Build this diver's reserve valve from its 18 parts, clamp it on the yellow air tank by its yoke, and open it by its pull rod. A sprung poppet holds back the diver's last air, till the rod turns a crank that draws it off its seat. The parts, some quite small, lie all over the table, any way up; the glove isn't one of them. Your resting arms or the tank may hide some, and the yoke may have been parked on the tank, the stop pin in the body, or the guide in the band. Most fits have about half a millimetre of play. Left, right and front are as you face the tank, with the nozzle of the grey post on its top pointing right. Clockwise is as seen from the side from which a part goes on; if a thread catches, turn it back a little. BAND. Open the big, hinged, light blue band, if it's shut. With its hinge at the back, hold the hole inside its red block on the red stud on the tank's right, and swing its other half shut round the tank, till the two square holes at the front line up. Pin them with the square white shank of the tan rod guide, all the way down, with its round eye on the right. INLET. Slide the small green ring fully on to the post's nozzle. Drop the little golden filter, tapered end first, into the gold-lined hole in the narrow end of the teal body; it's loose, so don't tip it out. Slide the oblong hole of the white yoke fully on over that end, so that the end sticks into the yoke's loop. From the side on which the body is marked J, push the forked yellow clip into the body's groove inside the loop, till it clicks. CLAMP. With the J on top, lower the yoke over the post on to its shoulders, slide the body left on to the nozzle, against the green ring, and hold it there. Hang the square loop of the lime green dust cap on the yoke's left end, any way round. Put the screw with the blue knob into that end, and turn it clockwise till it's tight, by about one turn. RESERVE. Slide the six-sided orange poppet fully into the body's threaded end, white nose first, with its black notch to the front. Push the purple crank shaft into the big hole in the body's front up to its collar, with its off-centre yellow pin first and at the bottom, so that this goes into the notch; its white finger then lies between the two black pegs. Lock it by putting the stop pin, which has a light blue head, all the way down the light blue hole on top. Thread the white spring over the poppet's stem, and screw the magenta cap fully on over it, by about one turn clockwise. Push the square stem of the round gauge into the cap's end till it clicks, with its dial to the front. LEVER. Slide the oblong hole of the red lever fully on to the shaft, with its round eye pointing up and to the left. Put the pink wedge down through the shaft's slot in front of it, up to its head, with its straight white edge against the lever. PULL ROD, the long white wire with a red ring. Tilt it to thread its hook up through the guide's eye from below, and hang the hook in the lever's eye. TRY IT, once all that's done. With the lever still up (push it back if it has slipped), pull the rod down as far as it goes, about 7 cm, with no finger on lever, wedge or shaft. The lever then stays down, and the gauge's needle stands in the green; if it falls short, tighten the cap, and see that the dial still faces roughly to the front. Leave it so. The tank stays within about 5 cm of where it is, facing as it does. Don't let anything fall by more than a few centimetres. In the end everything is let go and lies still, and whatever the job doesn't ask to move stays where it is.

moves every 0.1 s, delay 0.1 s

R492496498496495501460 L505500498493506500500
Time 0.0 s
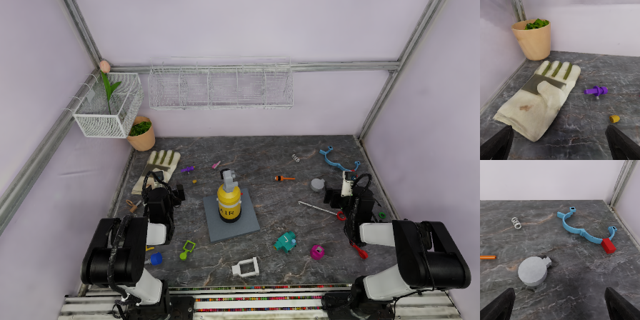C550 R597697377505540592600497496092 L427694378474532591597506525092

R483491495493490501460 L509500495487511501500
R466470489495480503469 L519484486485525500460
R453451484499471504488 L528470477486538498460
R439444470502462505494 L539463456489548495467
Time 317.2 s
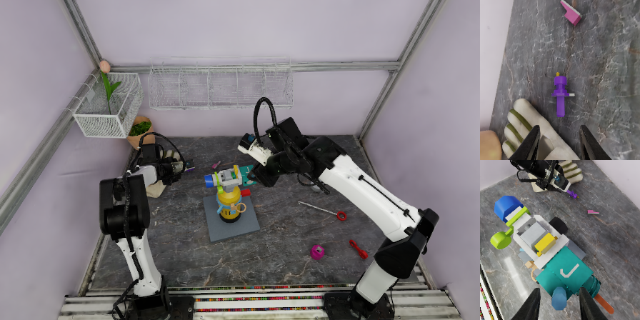C550 R509647357444576533551501586041 L436707406528574561527555421038

hold
R500500499499500499495
R500500499499500499495
R500500499499500500495
R501498499500500500495
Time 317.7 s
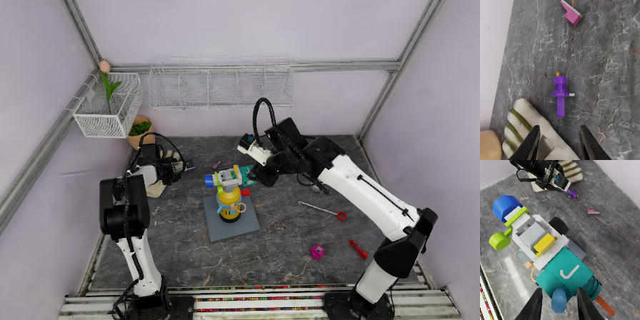C550 R509648357445577532551501586036 L436707406528574561527555421038

R502497499500500500495
R502497499500500500495
R502497499500500500495
R501496499501500500495
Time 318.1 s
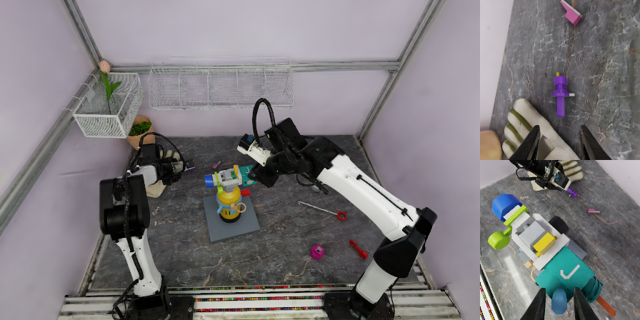C550 R509648357445577532551501586029 L436707406528574561527555421038

R501497499501500500495
R500497500501500500495
R500498500500500501495
R500497499500500501495
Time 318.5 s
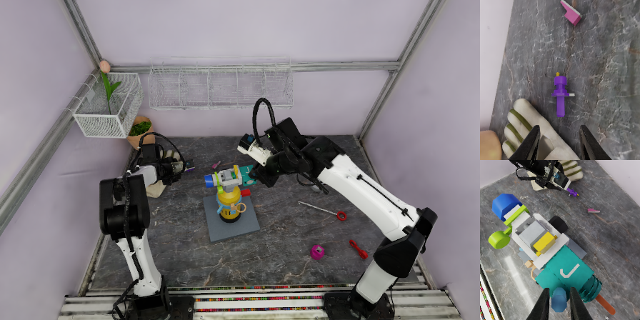C550 R509648357445577532551501586022 L436707406528574561527555421038

R500499499500500500495
R500499499500500500495
R500499499500500500495
R500499500500500501495
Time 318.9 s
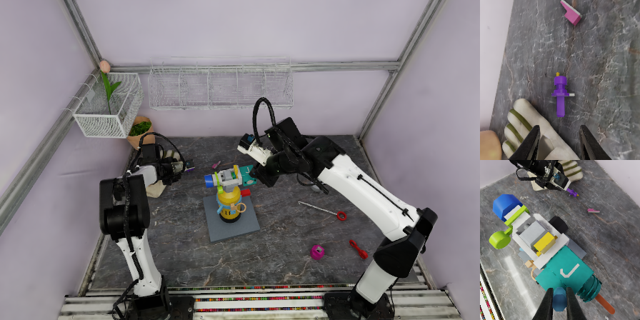C550 R509647357445577532551501586015 L436707406528574561527555421038

R500499500500500501495
R500499500500500500495
R500499500500500500495
R500499500500500500508
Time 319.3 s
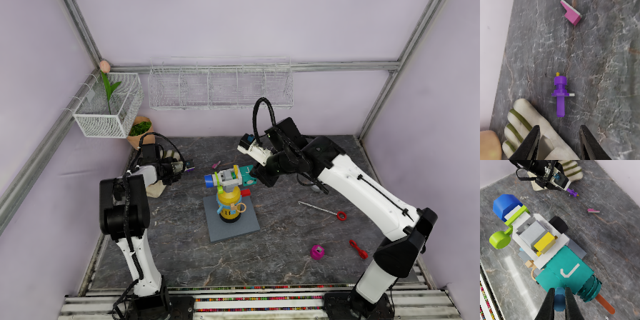C550 R509647357445577532551501586013 L436707406528574561527555421038

hold
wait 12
R501498499
R502495498
R503493497
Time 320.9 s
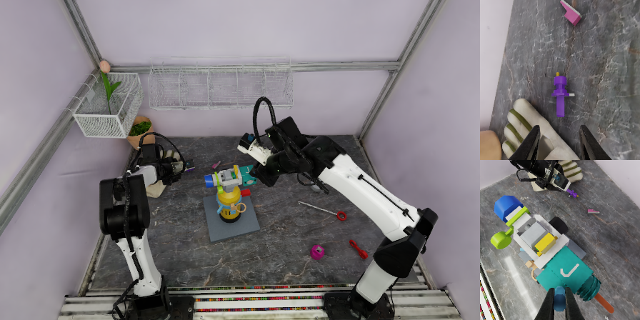C550 R509647357445577532551501586013 L436707405528574561527555421038

R503493497498500499500
R504495498
R505497500498501498500
R506502501497501497500
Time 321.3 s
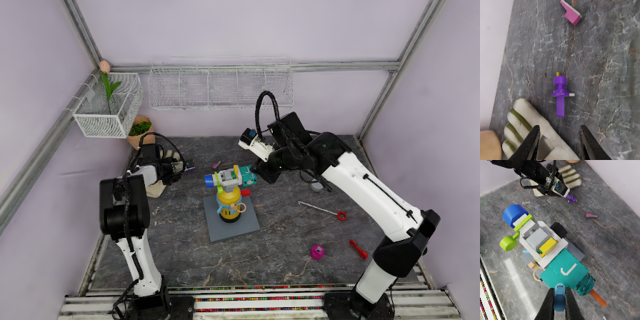C550 R510641357443575534551500586013 L436707405528574561527555421038

R506504502496502497500
R506503502496502497500
R506503502497501497500
R505503503497501497500
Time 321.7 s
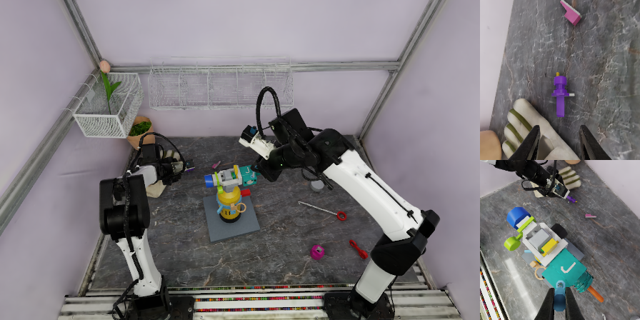C550 R510639356444576533552501586013 L436707405528574561527555421038

R504502503498501497500
R502503503498501498500
R501502503
R499502504
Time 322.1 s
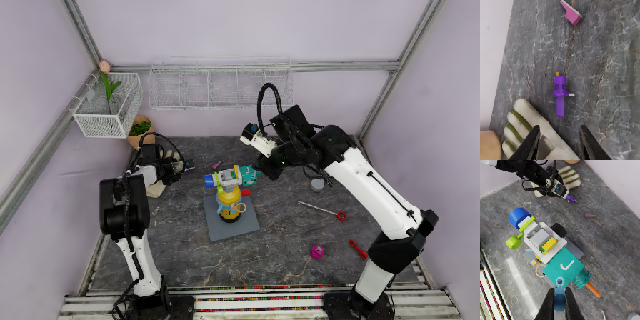C550 R511637356444576533552501585013 L436707405528574561527555421038

R498502505
R498503505499500499500
R498503504
R498503504
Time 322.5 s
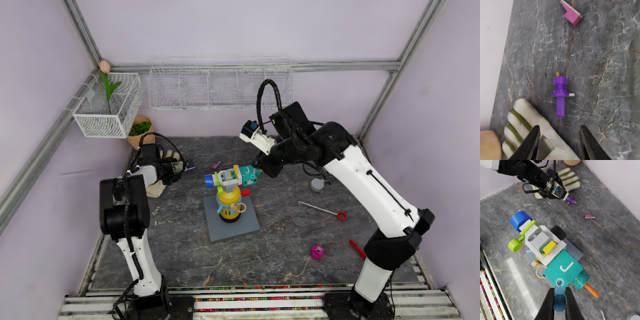C550 R510635357444576533552501585013 L436707405528574561527555421038

R498504504
R500506503
R500508503
R500507504
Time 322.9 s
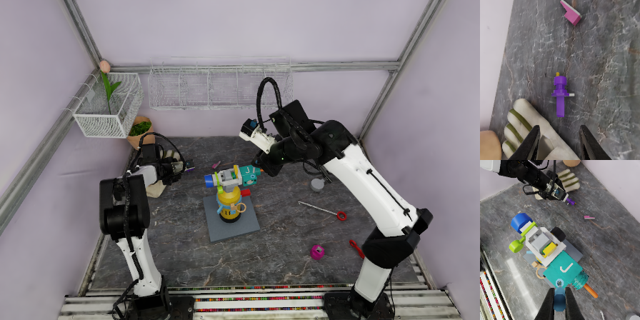C550 R510634357444576533552501585013 L436707405529574561527555421038

R499507504
R499506503
R499504502
hold
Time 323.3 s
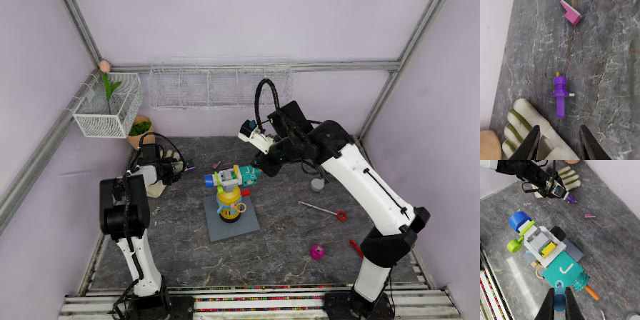C550 R510636357445577532552501585013 L436707405529574561527555421038

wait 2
L503505504
L506511508500499501500
L506510508
L504510510
L504506512502498502500
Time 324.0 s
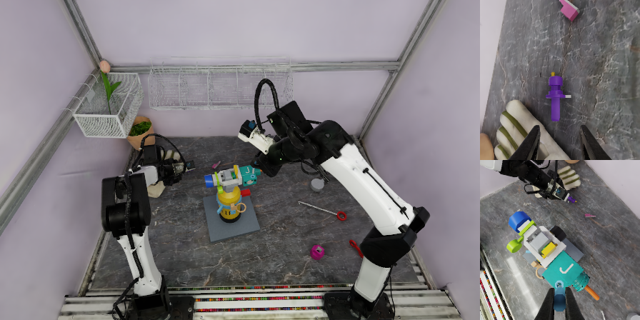C550 R510636357445577532552501585013 L436711406529575559527553419038

L502503513503498503500
L502504512502498503500
L502504511502499502500
L501504511502499502500
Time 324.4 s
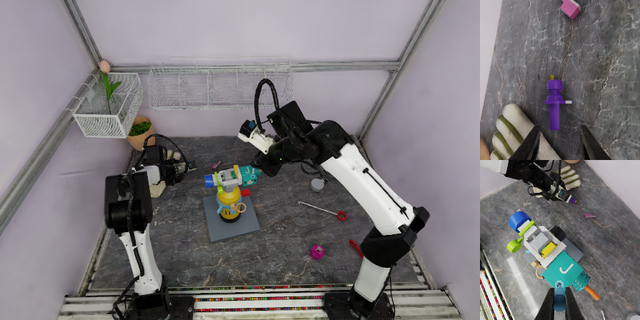C550 R510636357445577532552501585013 L437713408528575559527553420038

L501505510502499502500
L502505510502499502500
L502504510502499502500
L503502509502499502500
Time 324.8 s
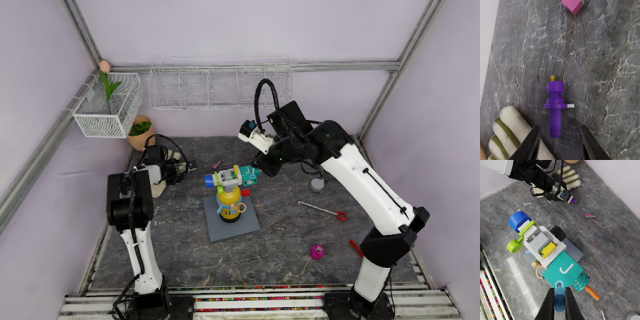C550 R510636357445577532552501585013 L437715410528576559527553419038

L502500507502499502500
L501498506502498502500
L501498505502498502500
L501498505502499502500
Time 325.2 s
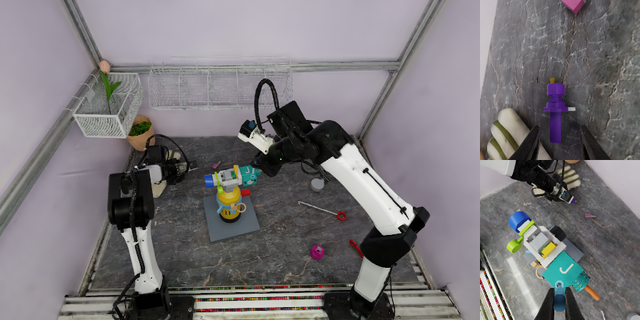C550 R510636357445577532552501585013 L437716410528576559528553419038

L502498505502499502500
L501498504
L500499503
L499499502
